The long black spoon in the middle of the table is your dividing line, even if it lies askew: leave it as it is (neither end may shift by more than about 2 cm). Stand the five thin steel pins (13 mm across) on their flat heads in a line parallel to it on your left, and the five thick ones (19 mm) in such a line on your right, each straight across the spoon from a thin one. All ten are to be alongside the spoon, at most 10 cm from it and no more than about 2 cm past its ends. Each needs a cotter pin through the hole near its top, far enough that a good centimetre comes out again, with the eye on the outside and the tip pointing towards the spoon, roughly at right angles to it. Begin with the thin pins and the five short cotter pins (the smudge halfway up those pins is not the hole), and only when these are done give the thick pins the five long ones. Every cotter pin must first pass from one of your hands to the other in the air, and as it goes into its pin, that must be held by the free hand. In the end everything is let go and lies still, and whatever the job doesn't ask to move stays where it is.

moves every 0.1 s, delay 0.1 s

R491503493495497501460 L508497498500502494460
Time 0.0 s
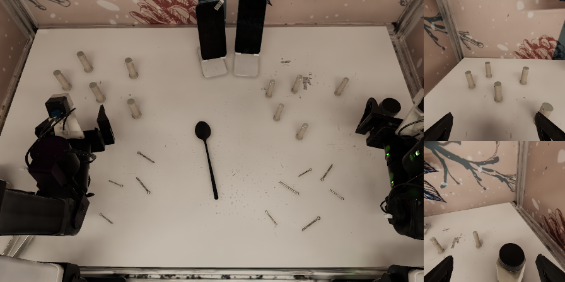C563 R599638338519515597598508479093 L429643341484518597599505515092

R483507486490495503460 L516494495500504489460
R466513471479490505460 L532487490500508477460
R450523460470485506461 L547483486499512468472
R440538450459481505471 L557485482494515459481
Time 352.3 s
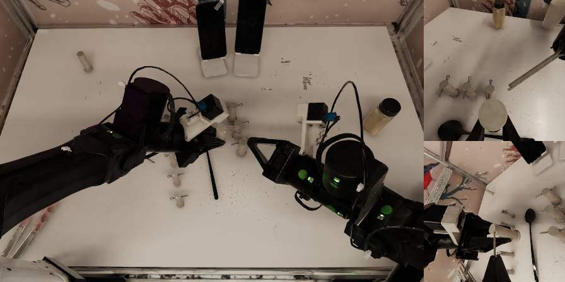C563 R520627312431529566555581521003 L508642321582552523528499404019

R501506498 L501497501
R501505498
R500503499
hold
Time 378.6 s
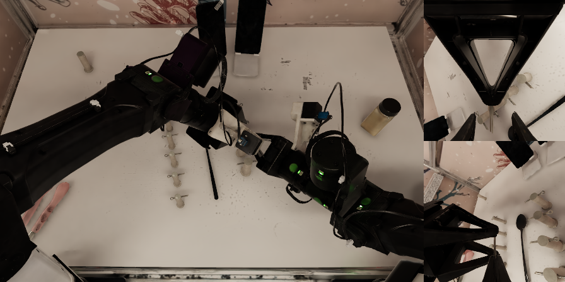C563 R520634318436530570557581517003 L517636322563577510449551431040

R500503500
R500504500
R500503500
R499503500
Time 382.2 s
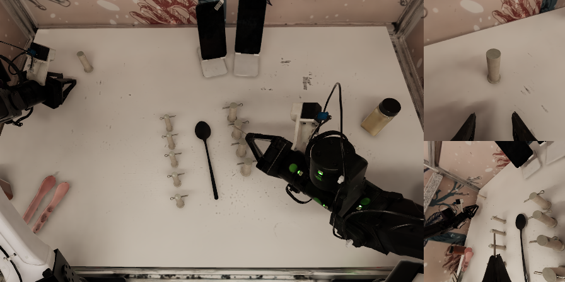C563 R520634318436531570557581517003 L406665380539551576589500454040

hold
hold
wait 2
R500493493500498500498 L502504509499498500500
R500486485500496500498 L505507519498496499500
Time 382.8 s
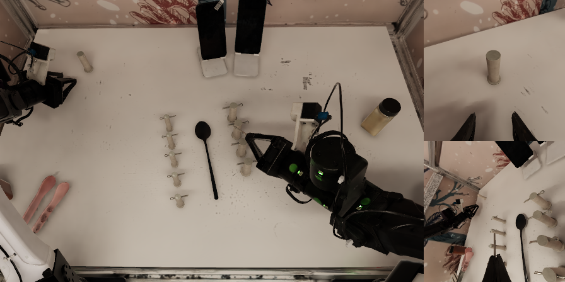C563 R520634318436531570557581517003 L406665380539551577589501454040

R500482482500494500498 L510511527498497499500
R499484480500493499498 L513513529498497500500
R497495486498494498498 L511510525499498501500
R496501492498496497498 L508507522
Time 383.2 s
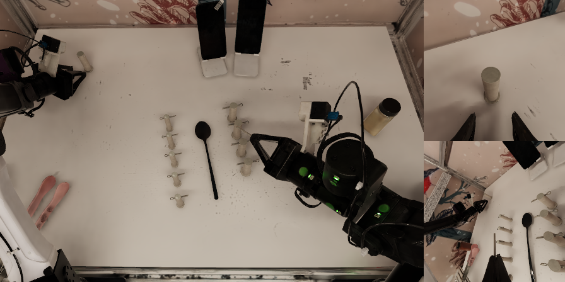C563 R522628314433528569555581520003 L412667388541550576588499453040

R496503496498498498498 L503504517500497502500
R495500498 L500503514500497502500
R495497499 L498503510
R496496500 L498504508
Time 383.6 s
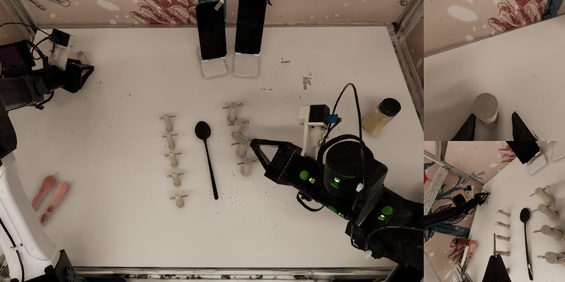C563 R522629312432531567556580520003 L415668394541550576588500452040

R496496501 L497504504
R497495501 L497505501
R497495501 L496505500
R498497502 L495505500
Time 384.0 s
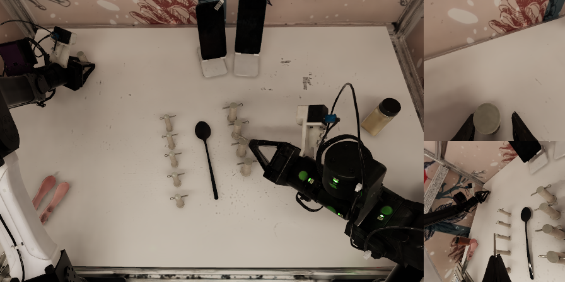C563 R521629312432531566556580520003 L415668396541550577588500453040

L495505500
L496504500
L496504500
L497503500
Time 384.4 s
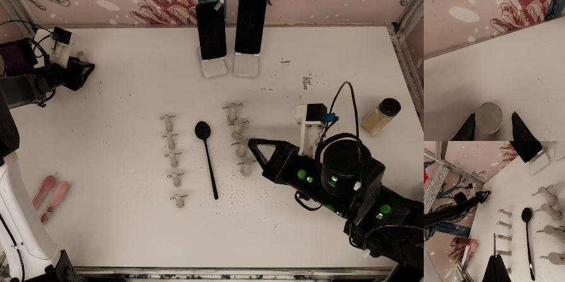C563 R520629312432531566556580520003 L415668396539550577589501454040

L498502499
hold
hold
hold
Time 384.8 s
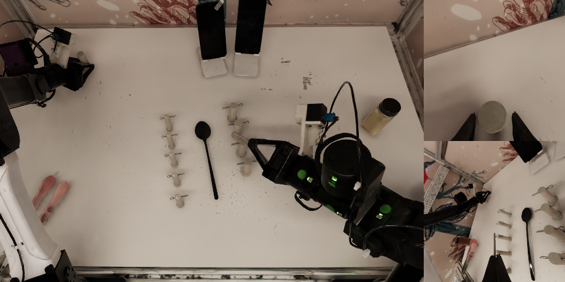C563 R520629312432531566556580520003 L414669396539551577589501455040

L500500499500501500460
L500500500500501500460
L501500500500501500481
L501500500500501500482
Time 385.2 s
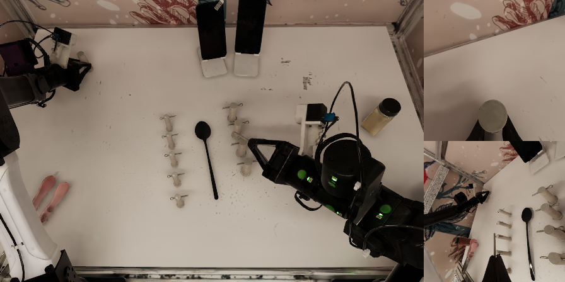C563 R520629312432531566556580520003 L414669396539551577589500455019

L501500500501501500482
L501500500501501500482
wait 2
L501489500
L501478500
L506454496
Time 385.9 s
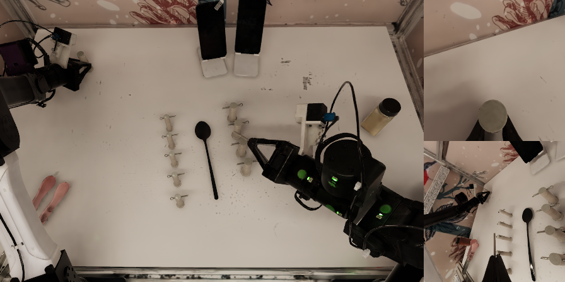C563 R520628312432531566556580520003 L414669396539552576589500455019

L511431492
L531424477502502500490
L549423465504502501490
L565438454504503501490
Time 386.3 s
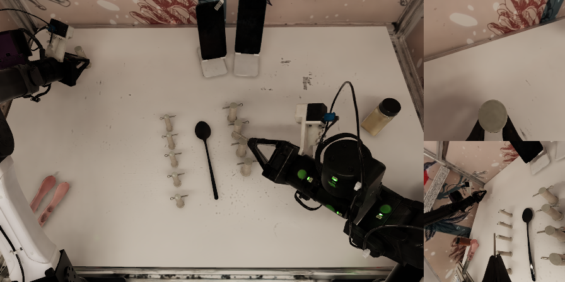C563 R520628312432531566556580521003 L418659391540554574589498454019

L570454451503503501490
L566463452503502501490
L559462454505501501490
L557460456507501501490
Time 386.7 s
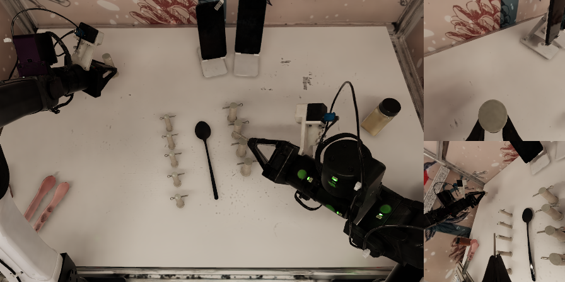C563 R520628312432531566556580521003 L443649373546556568584496446019

L558460457508502501490
L560467456508503500490
L561476455508504500490
R500500499 L560483454507505499490
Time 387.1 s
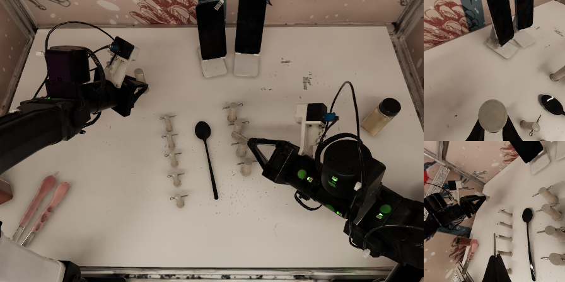C563 R520628312432531566556580520003 L466644356552556564579497439019

R499500498 L559486455507505498490
R499500498 L558484457508505497490
R498500497 L557482459509505496490
R498500497 L548480467509503496490
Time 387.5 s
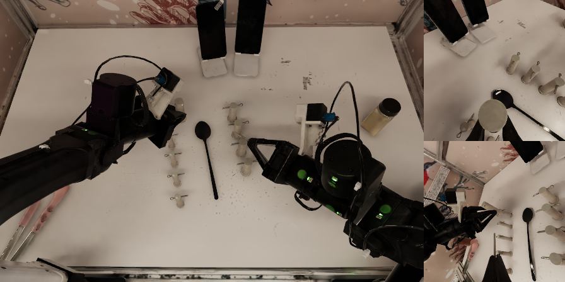C563 R520628312431531566556580520003 L488646337560558556570497428019

R498500497 L539479475509501495490
R499500498 L528479483508497495490
L523479486508495495490
L517478489507494495490
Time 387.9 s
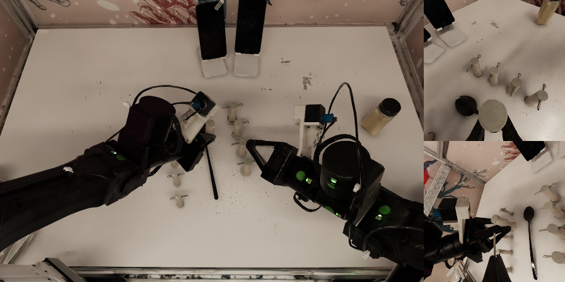C563 R519628312431531565555581521003 L503647325564558551563498423019

R500500499 L514477491507494494490
L506477499507494494490
L500478504507494494490
L497479507507494494490
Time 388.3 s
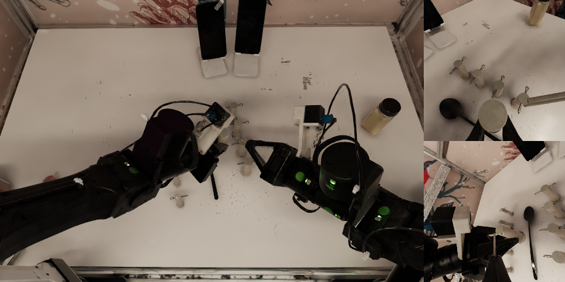C563 R519628311431531566556580521003 L508646321564557551564498423019

L497479506507495495490
L497479505507496495490
L498479505507496494490
L499481504506497495490
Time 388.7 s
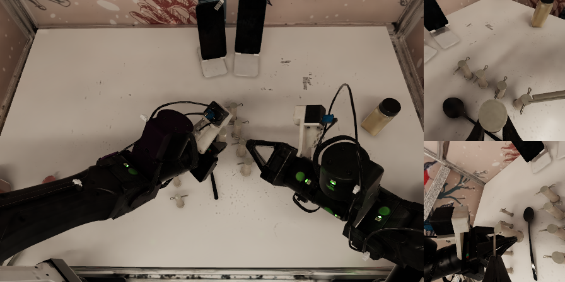C563 R519628311432531566556580521003 L508645321563556554565499424019

L501487504504498496490
L501494502
hold
hold
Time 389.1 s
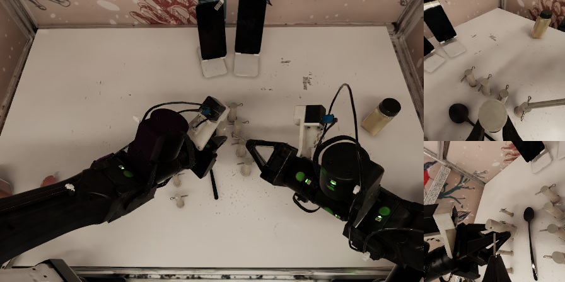C563 R519628311432530566556580521003 L508641322564550558567500426019

L500502499
L500502499
L500502499
L500502499
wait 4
R497501501
R494502503
R492502504
R493500506
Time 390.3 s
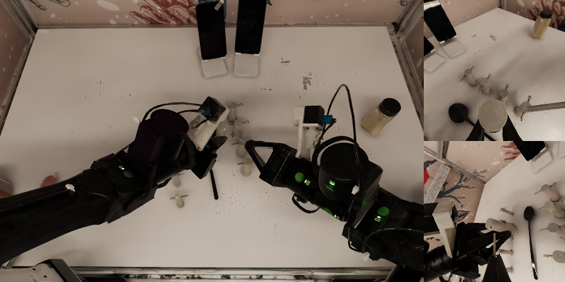C563 R519629311431532565556580520003 L508641322564551558567500426019

R494494507
R495489507502501502498
R495489507503501503498
R495491507502501502498
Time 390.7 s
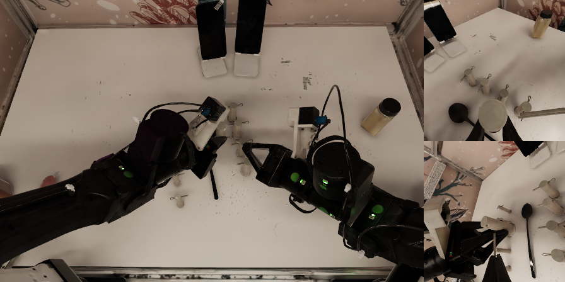C563 R518631311431533565557580519003 L508641322564551558567500426019

R496493506
R496492506
R496491506502501502498
R496491506502501502498
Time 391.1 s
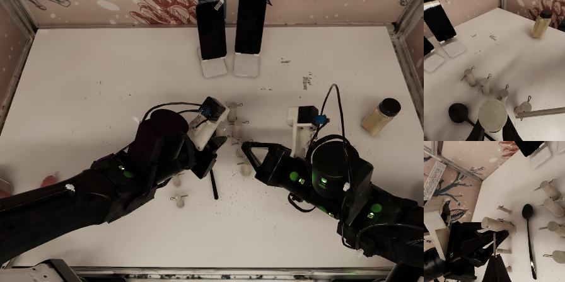C563 R517630312432533565557580519003 L508641322564551558567500426019

R496493505
R497494503
R498496502
R499497501
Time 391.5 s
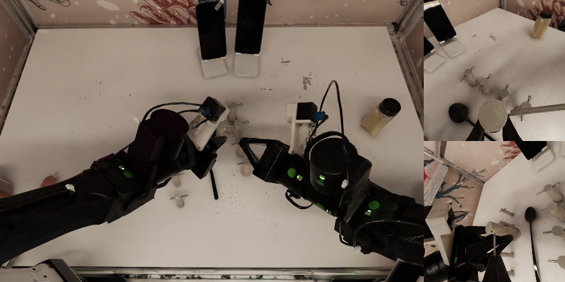C563 R516629313432532566556580520003 L508641322564551558567500426019

R499498501
hold
R500500501
R499500501
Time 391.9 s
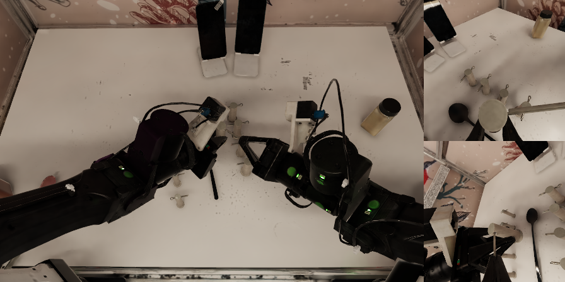C563 R516628313432531566556580520003 L508641322564551558567500426019

hold
R499500501
R499500501
R499500501
hold
